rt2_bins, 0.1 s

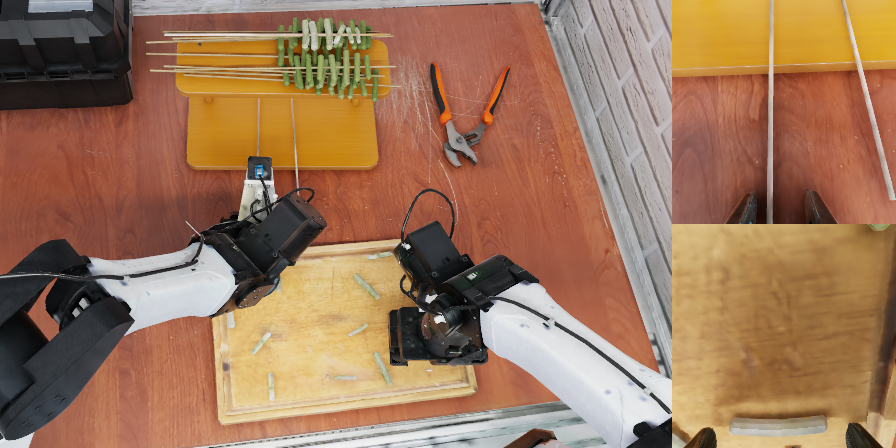R 177 -219 43, 0 0 -100, -1 -100 0, 69. L 377 1 17, 70 -1 -71, -2 -100 0, 27. Camera -4 -5 872, 40 -11 -91, -5 -99 10

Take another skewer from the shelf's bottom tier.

0 128 128 128 128 128 128 55 128 128 128 128 128 128 176
